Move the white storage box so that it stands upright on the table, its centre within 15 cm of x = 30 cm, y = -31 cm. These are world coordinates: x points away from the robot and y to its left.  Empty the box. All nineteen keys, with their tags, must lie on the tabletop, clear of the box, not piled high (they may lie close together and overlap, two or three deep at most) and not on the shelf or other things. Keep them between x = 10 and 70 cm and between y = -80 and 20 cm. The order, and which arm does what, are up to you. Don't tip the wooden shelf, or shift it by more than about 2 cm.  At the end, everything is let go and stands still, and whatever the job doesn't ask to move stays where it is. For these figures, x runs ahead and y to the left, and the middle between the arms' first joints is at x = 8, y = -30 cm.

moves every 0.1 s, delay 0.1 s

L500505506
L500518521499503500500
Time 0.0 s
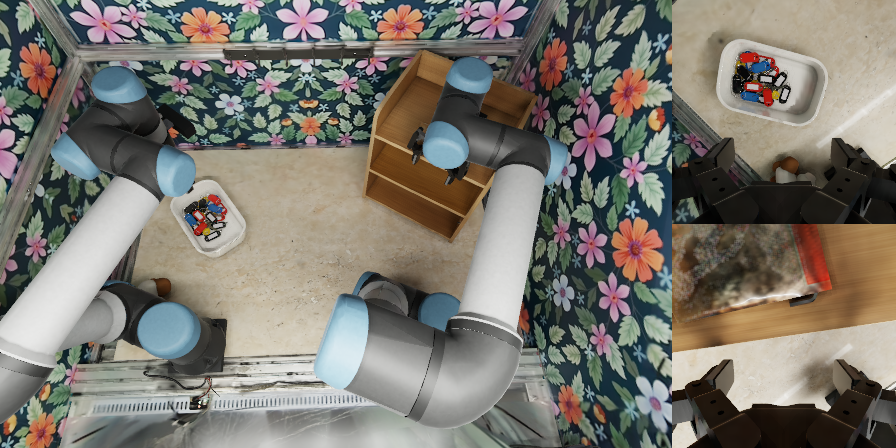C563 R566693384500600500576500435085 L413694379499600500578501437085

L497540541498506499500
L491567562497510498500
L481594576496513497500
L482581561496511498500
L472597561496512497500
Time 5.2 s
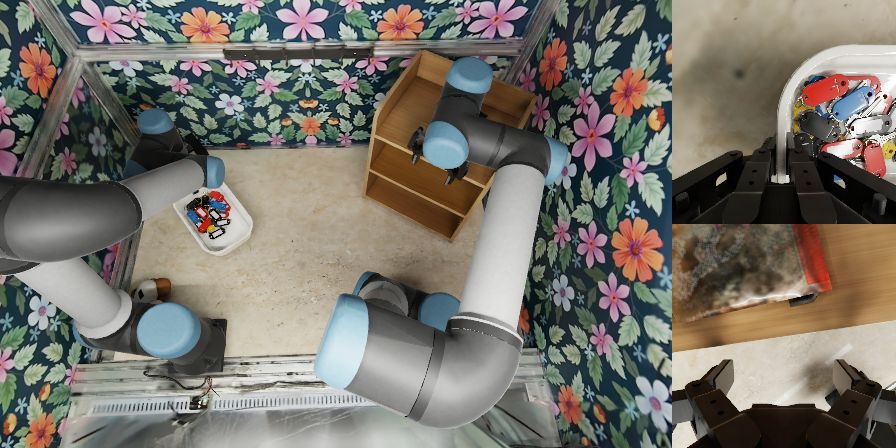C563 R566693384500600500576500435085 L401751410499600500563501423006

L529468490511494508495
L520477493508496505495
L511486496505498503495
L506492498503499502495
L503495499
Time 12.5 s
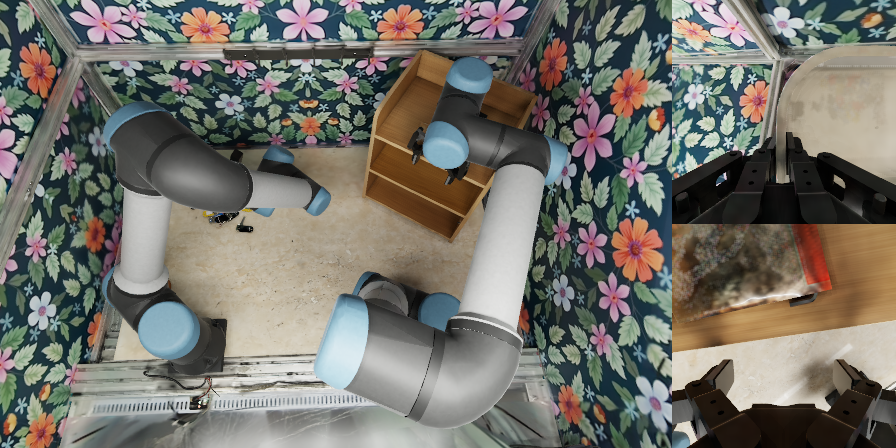C563 R566693384500600500576500435085 L399708413414466537468594513006

L535472484492500482494
L533474485489500476494
L529478487487500472494
L524483490486501470494
L520487492486501469494
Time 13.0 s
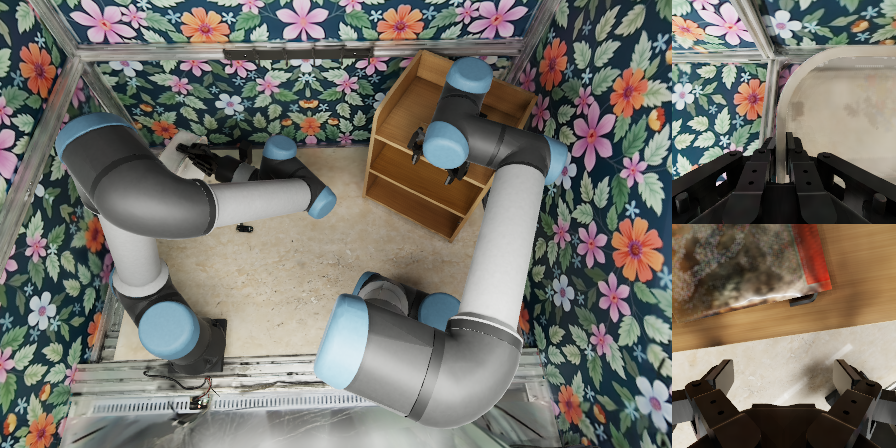C563 R566693384500600500576500435085 L408700409408489538490599504006

L516491494486501469494
L513493495486501469494
L511495496486501469494
L509496497486501468494
L508497497486501468494
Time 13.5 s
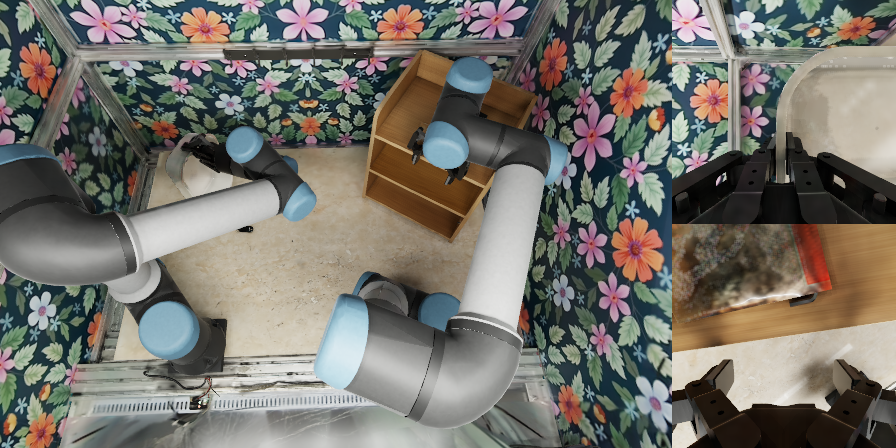C563 R566693384500600500576500435085 L412698408410524538522597490006

L508497498486501468494
L507498498486501468494
L507498498486501468494
L506499498486501468494
L506498499486501469494
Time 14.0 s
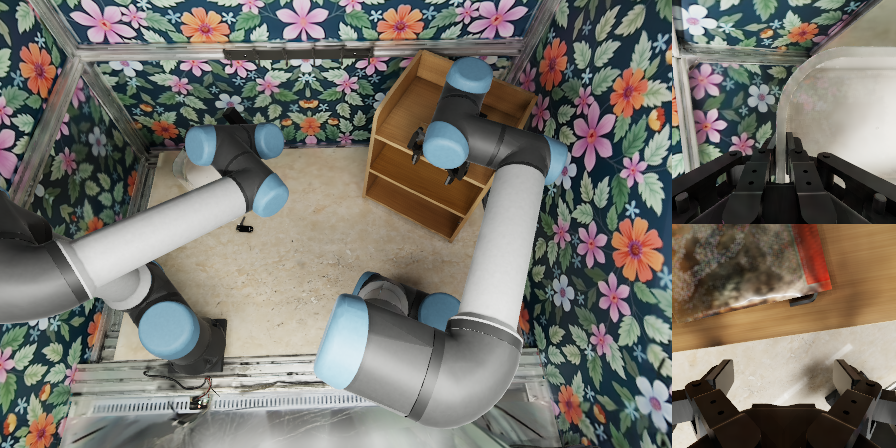C563 R566693384500600500576500435085 L414698407424557532552582477006

L506498500487501470494
L505498500488500471494
L504498501491500478494
L503498501494500485494
L502498501497500491494
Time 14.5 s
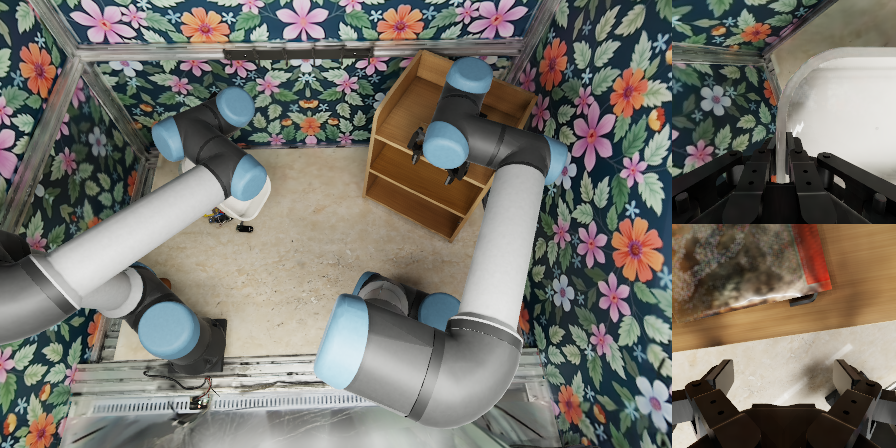C563 R566693384500600500576500435085 L415698406443579523572561468006

L502498501499500495494
L501498501
L501499501
hold
hold
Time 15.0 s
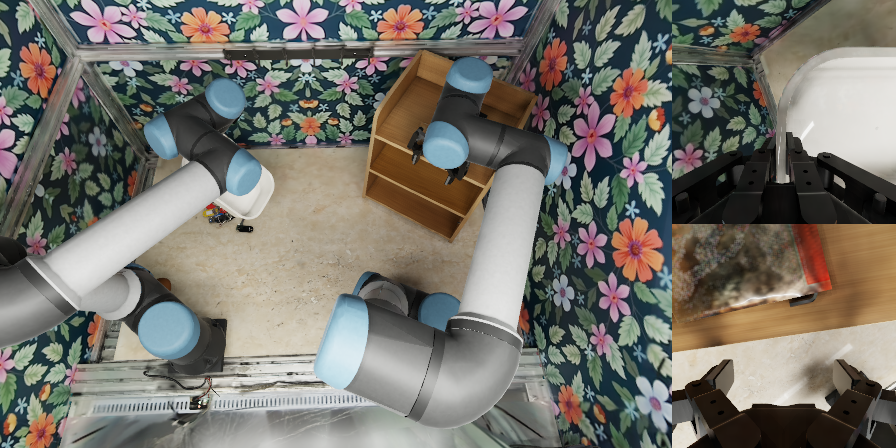C563 R566693384500600500576500435085 L415697406447582522575558468006

hold
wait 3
L504504500
L514515498499500497494
L531533496498500492494
L550554491497500487494
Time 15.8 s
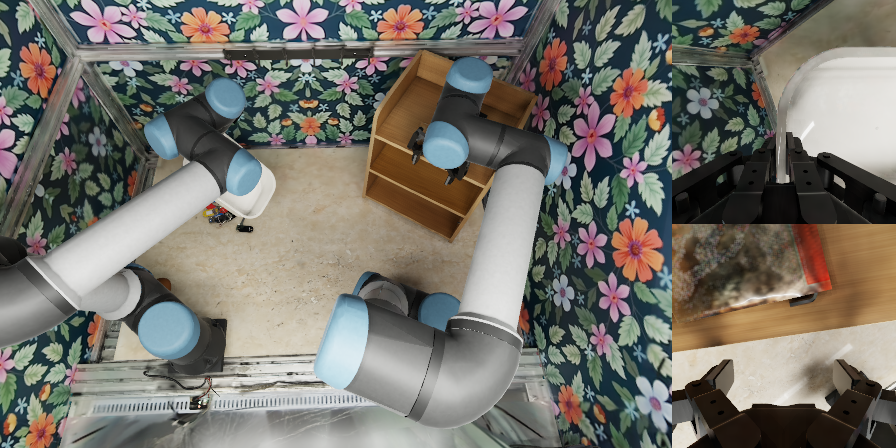C563 R566693384500600500576500435085 L417699406448583523576556468006

L569574485495500481494
L584590476493500477494
L569574478494500481494
L576579470492500478494
L580582460490500477494
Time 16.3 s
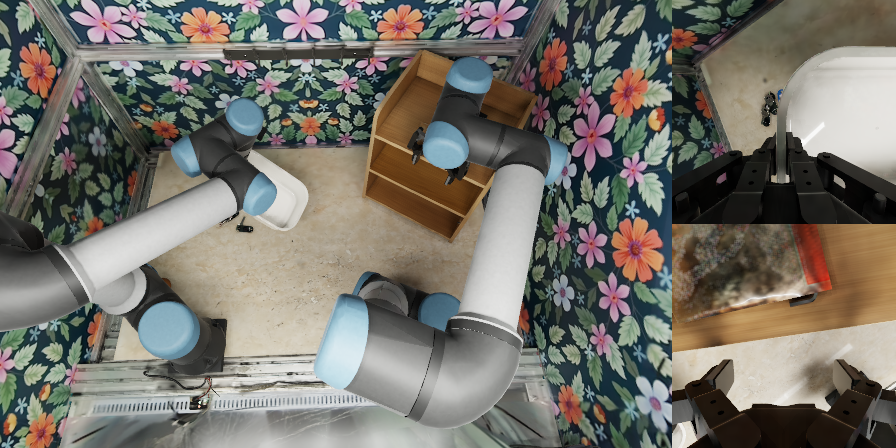C563 R566693384500600500576500435085 L438720402466592519586539466006

L587588449488501474494
L569570456490501479494
L568569448488501479494
L563564443487502479494
L561561438486502479494
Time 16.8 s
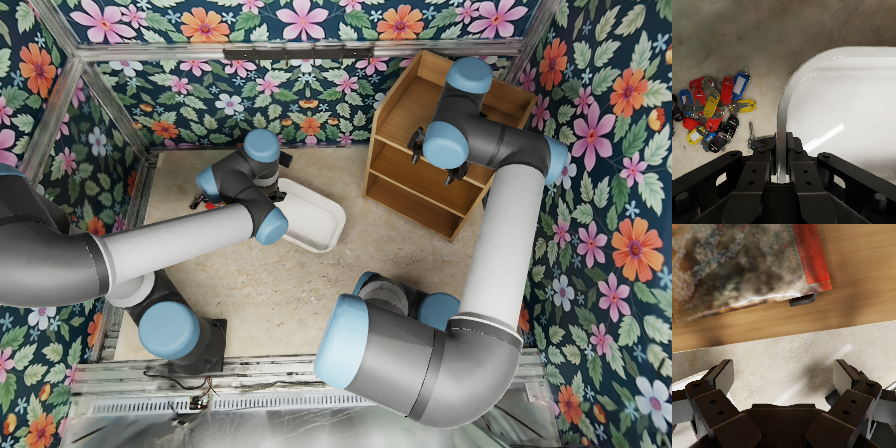C563 R566693384500600500576500435085 L461742390489599509592513463006

L555555437486502480494
L545544442488502483494
L532532454490502488494
L520521468493502492494
L510513480496501496494
